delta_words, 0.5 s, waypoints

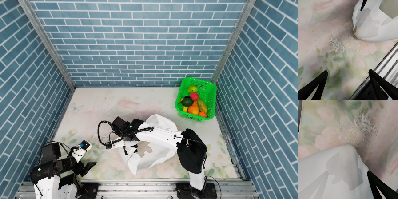R -120 775 325, -26 96 14, -33 -22 92, 88. L -307 768 248, 44 74 51, 75 0 -66, 94. Camera 880, 1 77 64, 100 -1 0

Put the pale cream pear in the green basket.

R left 21 down 72 away 12 tipaway 0 open 1 L right 0 open 1
